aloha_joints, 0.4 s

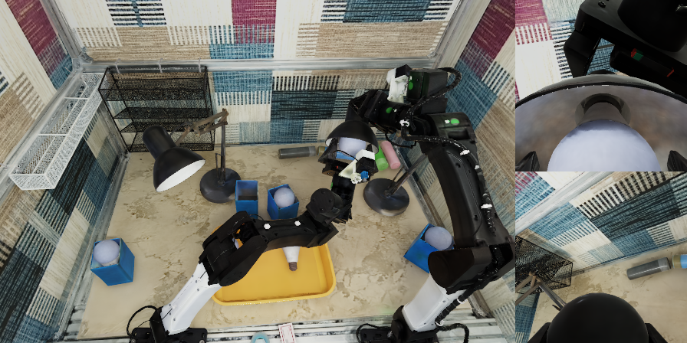R joints 9 96 120 -49 -17 33, 456 -193 418, 80 41 -44, 8 -80 -60, 59. L joints -61 130 99 71 -37 43, 375 -165 367, 83 -25 49, -14 -96 -25, 86. Camera -163 71 886, 65 0 -76, 1 -100 0
[-1.071, 2.261, 1.723, 1.233, -0.651, 0.752, 0.93, 0.153, 1.675, 2.096, -0.863, -0.300, 0.573, 0.64]

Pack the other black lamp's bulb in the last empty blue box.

[-1.072, 2.272, 1.735, 1.242, -0.654, 0.764, 0.68, 0.153, 1.675, 2.096, -0.863, -0.300, 0.573, 0.43]
